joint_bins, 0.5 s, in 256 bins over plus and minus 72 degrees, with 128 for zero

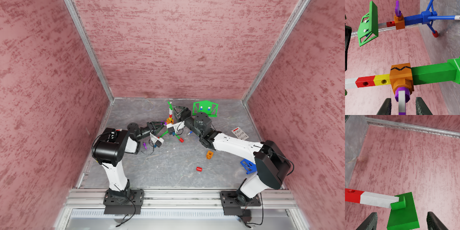R joints 43 94 58 34 0 -97, 372 48 294, 72 69 -4, -7 13 99, 61. L joints -8 106 31 76 52 99, 369 120 164, 50 -87 -1, 13 8 -99, 30. Camera -120 75 863, 63 -2 -78, 0 -100 3

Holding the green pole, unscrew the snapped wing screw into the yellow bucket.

128 128 128 128 128 128 168 128 128 128 127 128 128 85
